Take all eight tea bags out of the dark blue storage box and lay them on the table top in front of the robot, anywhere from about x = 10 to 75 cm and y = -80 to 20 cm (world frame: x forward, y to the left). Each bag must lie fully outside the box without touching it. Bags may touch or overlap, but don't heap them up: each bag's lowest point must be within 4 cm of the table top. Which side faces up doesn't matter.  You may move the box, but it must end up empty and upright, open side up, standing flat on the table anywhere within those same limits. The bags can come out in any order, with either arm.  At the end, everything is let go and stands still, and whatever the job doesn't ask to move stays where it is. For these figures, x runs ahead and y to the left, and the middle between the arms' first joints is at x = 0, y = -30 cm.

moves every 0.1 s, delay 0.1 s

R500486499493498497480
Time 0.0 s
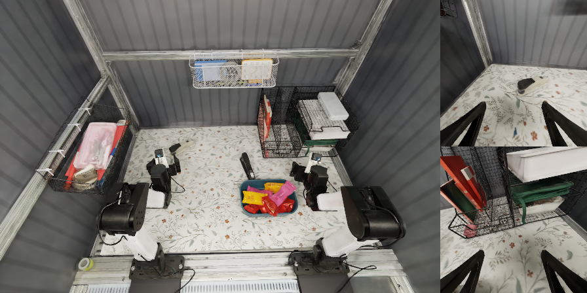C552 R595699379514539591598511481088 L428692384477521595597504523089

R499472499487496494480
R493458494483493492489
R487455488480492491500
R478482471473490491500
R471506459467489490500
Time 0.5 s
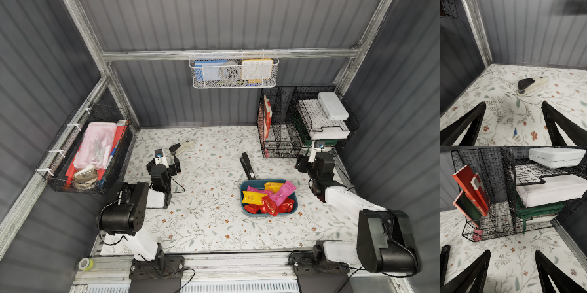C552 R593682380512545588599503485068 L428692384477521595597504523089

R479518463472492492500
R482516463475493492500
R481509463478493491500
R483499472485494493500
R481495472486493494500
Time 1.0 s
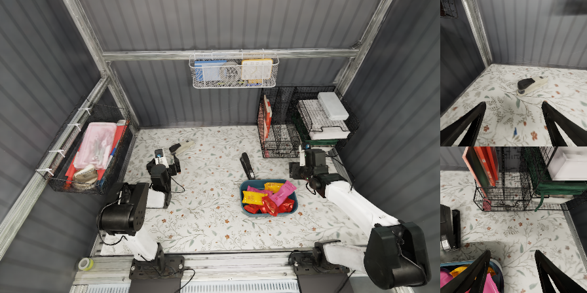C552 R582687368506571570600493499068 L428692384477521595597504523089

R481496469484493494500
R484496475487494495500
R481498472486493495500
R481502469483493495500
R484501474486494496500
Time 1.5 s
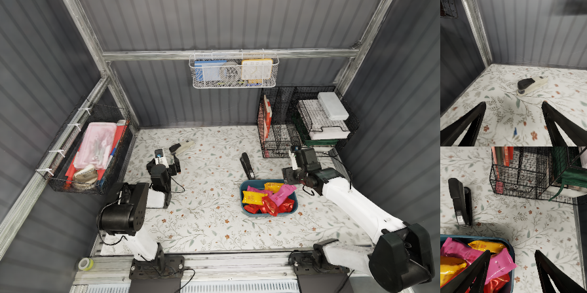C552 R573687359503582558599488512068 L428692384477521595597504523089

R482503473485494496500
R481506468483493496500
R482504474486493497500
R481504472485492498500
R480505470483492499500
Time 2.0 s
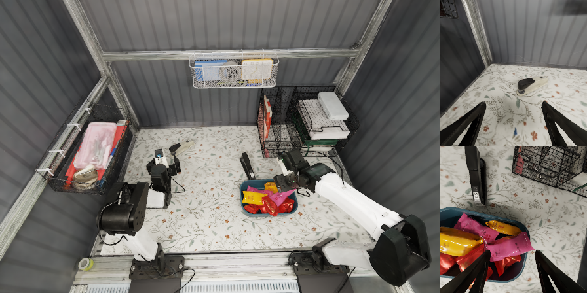C552 R565689350501590543596487526068 L428692384477521595597504523089

R481503474485493499500
R481504474485493500500
R484503475486493500500
R483503475487493500500
R486501479489494500500
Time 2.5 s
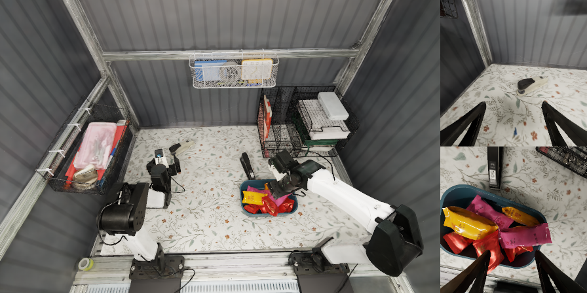C552 R557692342498596527592491538068 L428692384477521595597504523089

R488500481490495500500
R490499484492496501500
R491499486492497501500
R492499487493497500500
R492499488493497500500
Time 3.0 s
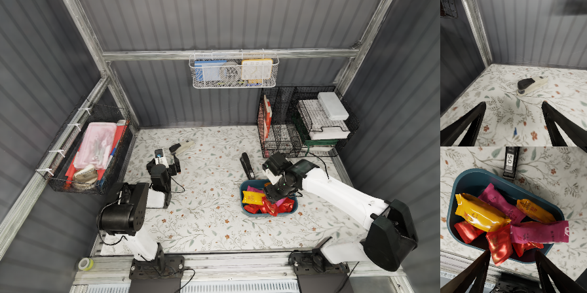C552 R553694337496598518589495545068 L428692384477521595597504523089

R492498488494497500500
R493498488494497500500
R494497490495498500500
R496497492495499500500
R498496494496500500500
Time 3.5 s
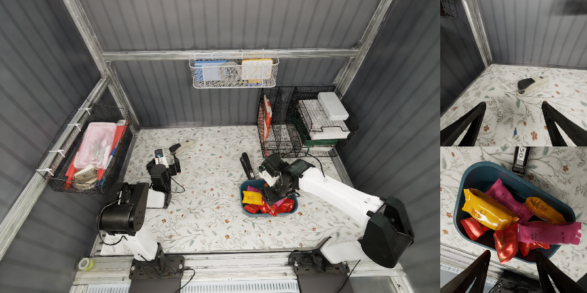C552 R550694335495599514588498548068 L428692384477521595597504523089

R499496495497500500500
R499496495
R499496495
R499496496
R499496496
R499496496
R499496496
R499496496
R499497496
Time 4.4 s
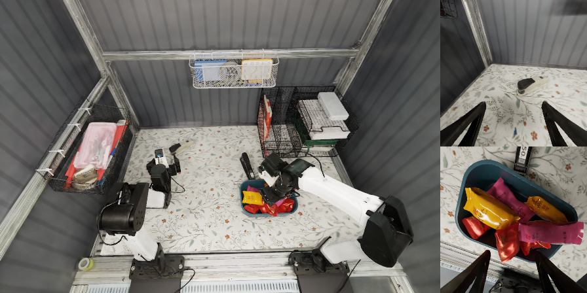C552 R550694334494599513588499548068 L428692384477521595597504523089

R500498496
R500500497
hold
hold
hold
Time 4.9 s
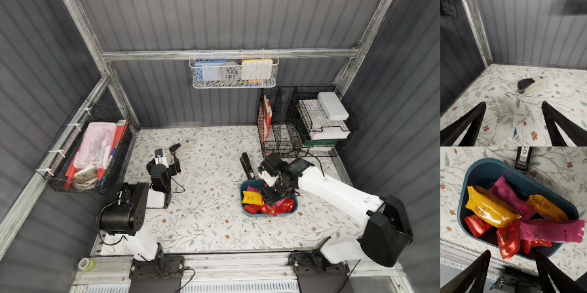C552 R549693334494599512588499548068 L428692384477521595597504523089

R496503499500500500506
R492506498500500500506
R491510498
R493514499
R497517500
R500521500
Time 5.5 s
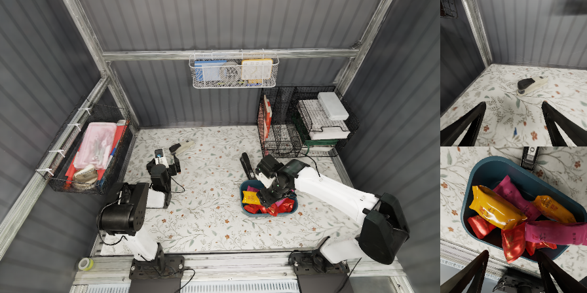C552 R546696333494599511587500549073 L428692384477521595597504523089

R502523499 L513498495494502505485
R501522500 L526496490487504509485
R501522500 L537494485482506513492
R501521501 L538491484480506516500
R501521501 L534496484477506518500
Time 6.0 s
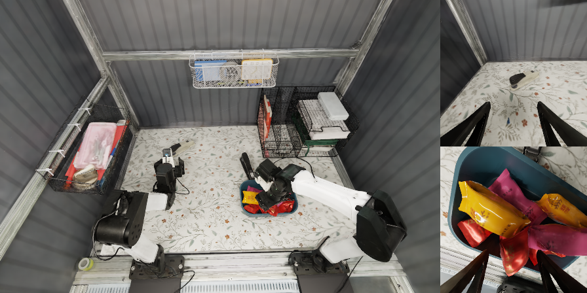C552 R547702332495599510588500548073 L438690381482528594598512515074

R501521500 L532503482475506519500
R501521500 L531506479473507519500
R502521500 L530506478474508519500
R501516500501499500460 L530504478475509519500
R502511500501499500460 L530503477476510518500
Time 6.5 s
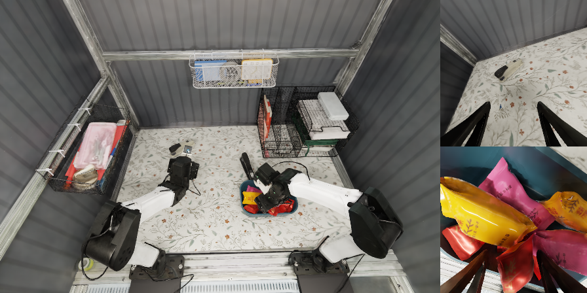C552 R546708333495599510588500548064 L455688376487548587594533496074

R502507500501499500460 L531502476476511518500
R502506499500499499460 L531503476476511517500
R503506498500499499460 L530506476476513517500
R504506498500500499460 L530512475475514517500
R503496498 L529513474476515517500
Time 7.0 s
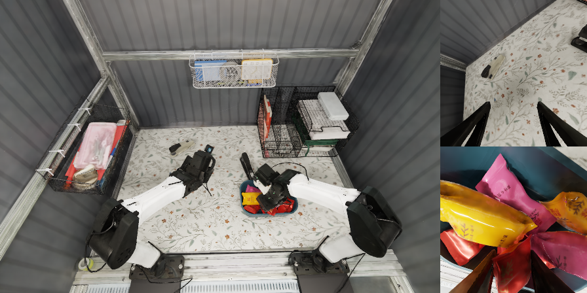C552 R546709333494599511588500548049 L472686369492565575585545471074

R504486498 L531511474476516515500
R505471498500502499490 L530509475478516513500
R505458500500504500490 L529509477479516511500
R506459500501505500490 L521508479483514510500
R520464498500510499490 L521509480483514509500
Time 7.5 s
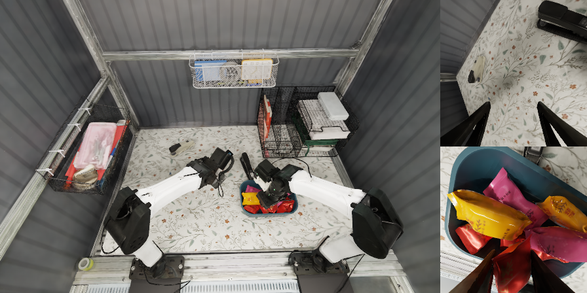C552 R545699335493599512589500546049 L487688362495580559568546443074

R534470496498515498490 L522508480483515508500
R537474496498516498490 L522506483485514507500
R542480498499517499490 L523506482485515506500
R544488499500517499490 L524507480484516506500
R544494499500516499490 L523506482485515506500
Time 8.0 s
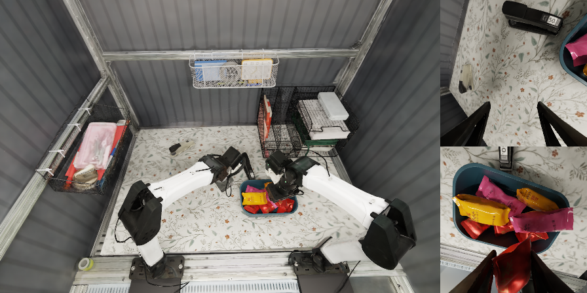C552 R555691334495599511595501531049 L496690357498588548555541428074

R545500497499516499490 L524506481485516506500
R546505495498515498490 L524507480485517505500
R544506496499514498490 L522506480485516505500
R544506496499514499490 L523506480485517504500
R544506497500513499490 L524507479485517504500
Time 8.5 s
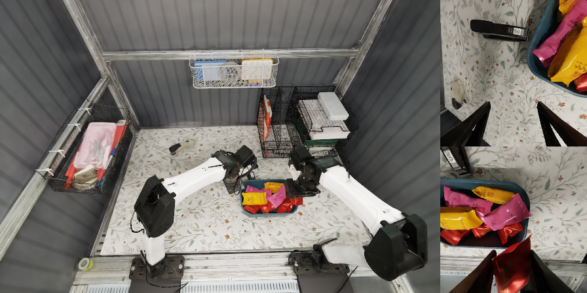C552 R572690336499599512600500506049 L508691353503593536539532414074

R541506497500512499490 L522507480486517504500
R541506497500512499490 L523507479485518504500
R541506498501512499490 L524507478485518503500
R539506498501511500490 L521506479486517503500
R533505498502509500490 L521507477486518502500
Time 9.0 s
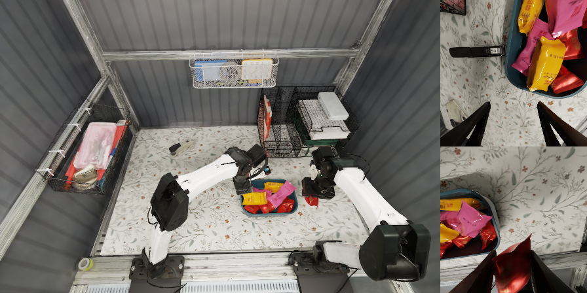C552 R590692335502599510599499483049 L519692349509597524521521405074

R527504499502507500490 L520506477486518502500
R523504500502505500490 L519506479486517501500
R516504499501503499490 L513505481488513502500
R509505499 L509506482489511502500
R503505498 L507505483490510502500
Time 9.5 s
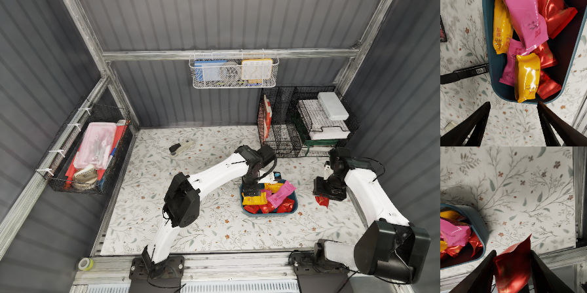C552 R599692335504599511596500472049 L529694345513598512504511401074

R503505498 L507504484491509502500
R503505497 L506504485491509502500
R503505497 L505505485492508502500
R503505497 L504505486492508502500
R503505497 L504505486492507502500
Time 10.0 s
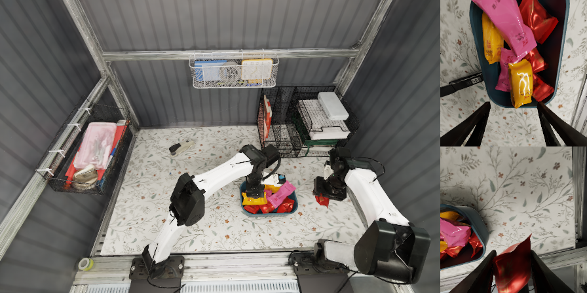C552 R599692336504599512596500472049 L533694343515599506495506400074

R503505497 L503504487492506502500
R503505497 L500504488493505502500
R502504497 L497504488494504503500
R501503498 L497504489494503503500
L497504490495502503500
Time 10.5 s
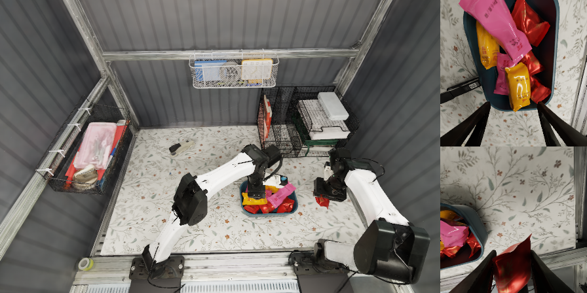C552 R600693335504599511596499473049 L534694342515599503491504400074

L497504491495502503500
L497504491495502503500
L497504491495502503500
L497504491495502503500
L496504491495502503500
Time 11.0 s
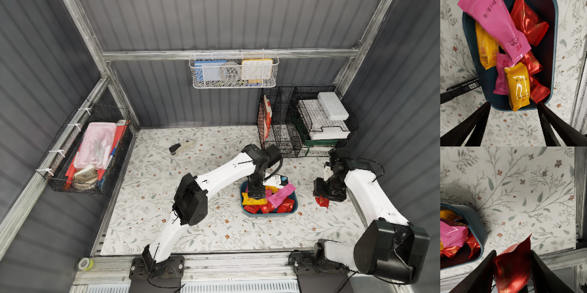C552 R600694335504599511596499473049 L535694342515599503491504400074

L497504491495502502500
L497504491495502502500
L497504491495502502500
L497504491495502503500
L496504491495502503500
L497504492496501502500
L497503493496501502500
L497503494497501502500
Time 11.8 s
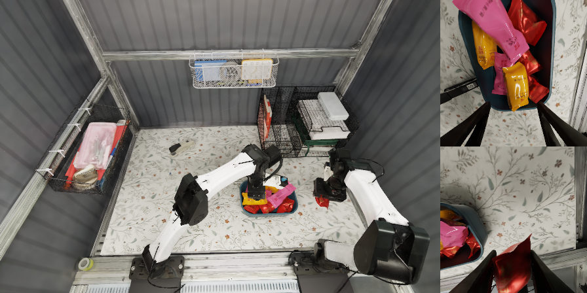C552 R600694335504599511596499473049 L534694341515599501490503400074

L497503494497501502500
L497503494497501502500
L497503494497501502500
L497503494497501502500
L498503494497501502500
L498503495497501502500
L499502497
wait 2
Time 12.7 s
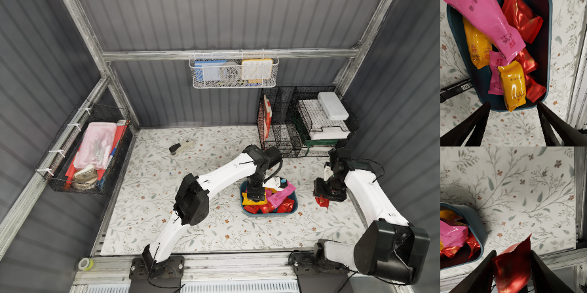C552 R600694335504599511596499473049 L534695340513599498489500401074

hold
hold
hold
hold
hold
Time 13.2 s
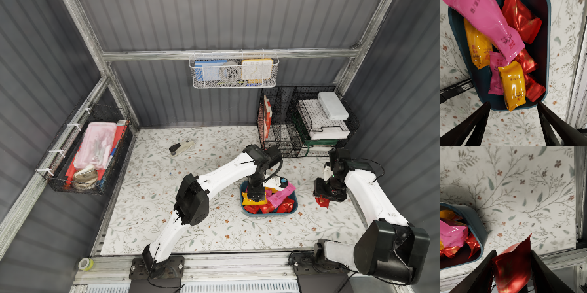C552 R600694335504599511596499473049 L534695340513599498489499401074

hold
hold
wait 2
R500513500
R500525500
R500538500 L500511500500498500500
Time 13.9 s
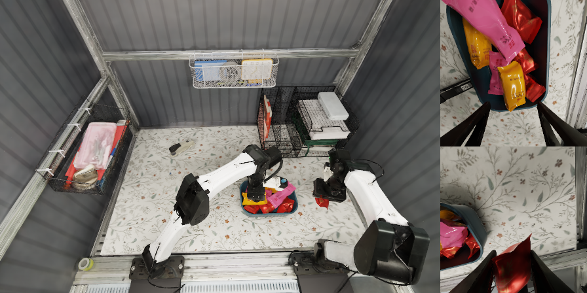C552 R600696334504599511596499473049 L534695339513599498489499401074

R501541504 L500523501500496500500
R502538509 L500529501500495500500
R502538511503500500490 L501534501501493499500
R502538512504500500490 L504535504503491497500
R502529511504500500490 L504527505503492496500
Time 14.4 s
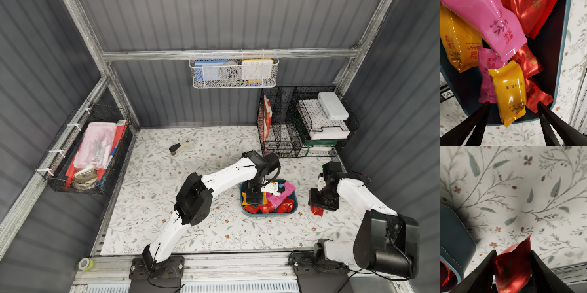C552 R599713332503600508596499473049 L532708338509599495493496400074

R502523511503500500490 L505518507504492496500
R502518512504500499490 L504516506504493497500
R501514509502500500519 L502511504503494497460
R501509505501500500519 L501506503503495498460
R501504505501500500517 L498503499501497499460
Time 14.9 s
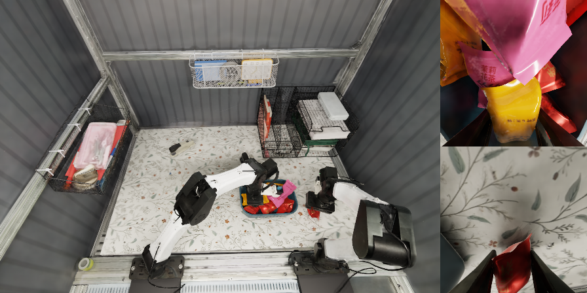C552 R600720334504599511596500473066 L534714340513599499498500400055

R500503503 L497503498500497500460
R500503501 L497503498500498500460
R500503500 L497502498500498500460
R500487500 L496485498
R500470500 L496468498
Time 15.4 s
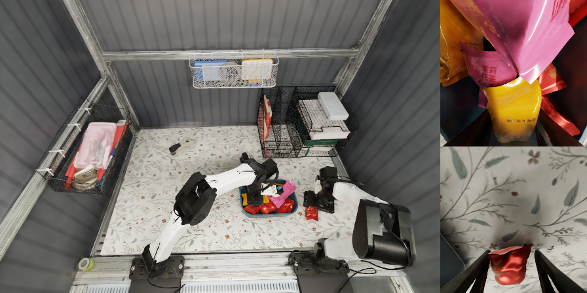C552 R600719335504599513596500473067 L534714340513599500499500400055

R496450502499506500507 L490448499
R493437504500513500507 L485432500
R482447502498517501500 L470441500
R471463497495519501500 L457452498
R467477494493520501500 L448463500
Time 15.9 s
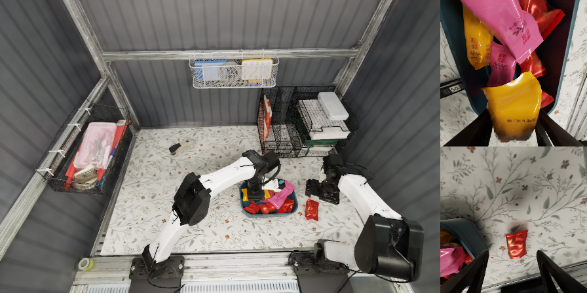C552 R597701339505598517594502465073 L532701340513599499499499400055

R466486496494523501500 L446477502
R466491502495524500500 L449488503
R464496505496525499500 L452494503
R464497508497525498500 L456495505503501497490
R468498509499524498500 L461493506504501496490
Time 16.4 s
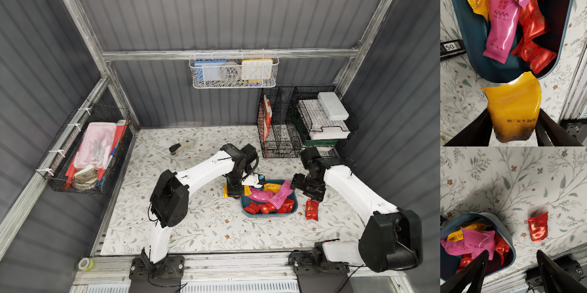C552 R581696339505599511586501448073 L511697341510599496502496400055

R473498508500522498500 L467491506505501496490
R479498507500519498500 L474491505505502496490
R487498506500515497500 L483491503504502496490
R489498506500512497500 L485492502503501497490
R490499505500510497500 L486493502503501497490
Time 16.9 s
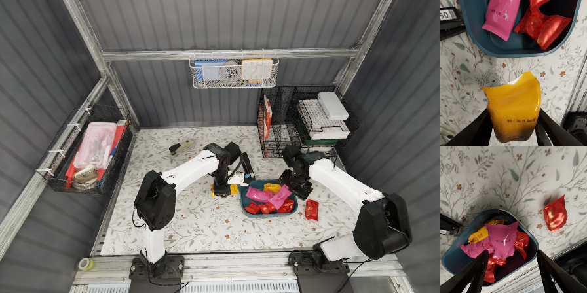C552 R571696342507599510574501433073 L499697343511599497501497400055

R490499505499509497500 L485493501503500497490
R491499504499508497500 L486492501503500497490
R492499504499507497500 L487491501503500497490
R492499503500506497500 L488491501503500497490
R492499504500506497500 L488492500503500498490
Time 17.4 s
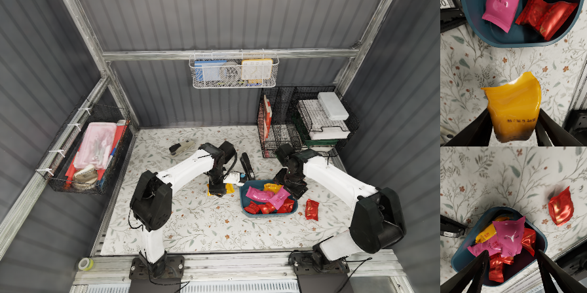C552 R566696343507599509569501427073 L495698344511599497500497400055

R494499504499505497500 L489492499503500498490
R497500504499504497500 L492492499503500498490
R499500502499503497500 L494492499503499498490
R500500501499502497500 L495492500503499498490
R500500501499501497500 L495492499503499498490
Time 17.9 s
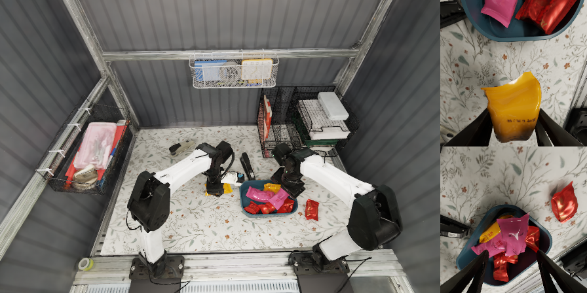C552 R565696344508599509565502424073 L493698344511599497500497400055

R500500501499501497500 L495492499503499498490
R500500501499501497500 L495492499503499498490
R500500501499501497500 L495491499503499498490
R500500501499501497500 L495491499503499498490
R500500501499501497500 L496492500503499498490
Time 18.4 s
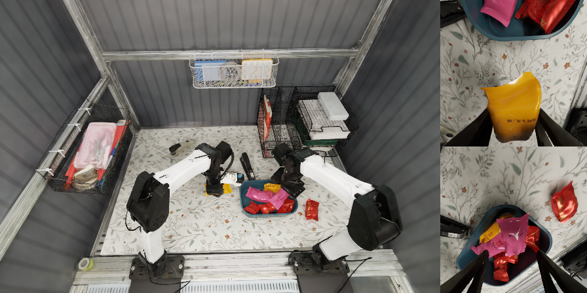C552 R565696344508599509565502424073 L493697343512599497500497400055

R500500501499500497500 L497495500
L497497500
L497496500
L497496500
L497496500
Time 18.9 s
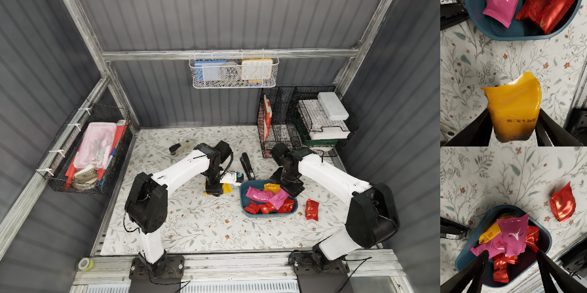C552 R564696344510599508565499424073 L493697344512599498500498400055

L497496500
L497496500
L497496500
L498496500
L499497500
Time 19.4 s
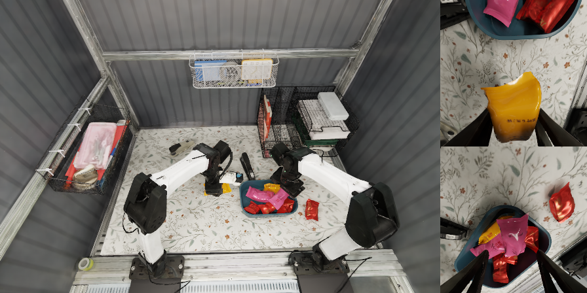C552 R565696344511599508565499424073 L492696344513599499500499400055

hold
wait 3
R499505498
R499510495500499500500
R499516495500498500500
R501522494500497500500
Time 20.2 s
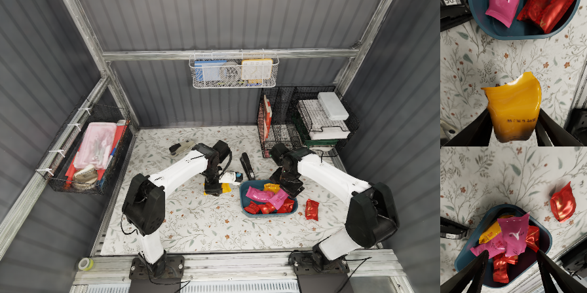C552 R564697344510599508566499425073 L492696344513599500500500400055

R501522497501497500500 L500512500
R500522500501496501500 L500525500
R499520501502496501500 L500537500
R499520501501496501500 L502542503
R500518500501497500500 L504538506
